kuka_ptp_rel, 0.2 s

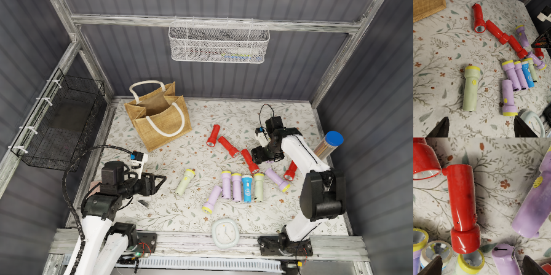R joints 8 99 74 -56 -6 -10, 340 -235 93, 13 13 -98, 32 -94 -8, 76. L joints -5 38 36 -43 34 -10, 203 196 185, 54 -60 -58, -33 -79 52, 62. Camera -98 6 968, 53 1 -85, 2 -100 0

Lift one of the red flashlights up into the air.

R: PTP_REL {A1 0.50, A2 1.58, A3 1.96, A4 -1.87, A5 0.04, A6 -0.05}
R: GRIP(75.6)
L: PTP_REL {A1 0.00, A2 0.26, A3 0.46, A4 -0.50, A5 1.04, A6 0.16}
L: GRIP(61.8)
